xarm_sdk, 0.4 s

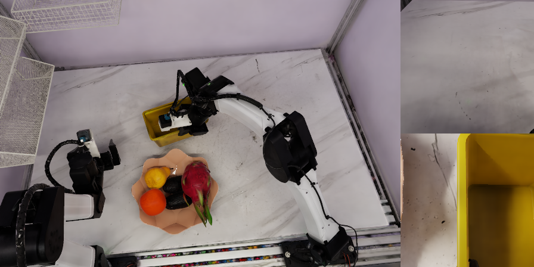R 385 58 71, -8 54 -84, 96 27 8, 3. L 364 331 65, 90 14 -42, 13 -99 -6, 93. Camera -40 24 869, 46 -3 -89, -8 -100 -1
right.set_servo_cartesian([385.1, 58.4, 70.6, 174.4, -32.5, 108.6])
right.set_gripper_position(27)
left.set_servo_cartesian([363.9, 331.2, 64.8, -172.3, -64.9, 0.5])
left.set_gripper_position(850)

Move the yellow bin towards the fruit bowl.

right.set_servo_cartesian([383.5, 71.8, 65.7, 172.2, -34.1, 112.4])
right.set_gripper_position(0)
left.set_servo_cartesian([363.9, 331.3, 64.9, -172.3, -65.0, 0.5])
